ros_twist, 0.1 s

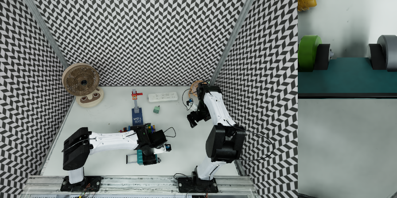R 286 -336 173, -9 -6 -99, 43 -90 2, 92. L 135 -62 79, 4 -16 -99, -100 -9 -3, 81. Camera -114 -60 871, 64 1 -77, 1 -100 -1

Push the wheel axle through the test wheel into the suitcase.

right_twist: {linear: {x: 0.000, y: 0.000, z: 0.000}, angular: {x: 0.00, y: 0.00, z: 0.00}}
right_gripper: {position: 0.092}
left_twist: {linear: {x: -0.002, y: 0.000, z: -0.020}, angular: {x: 0.00, y: 0.00, z: 0.00}}
left_gripper: {position: 0.068}
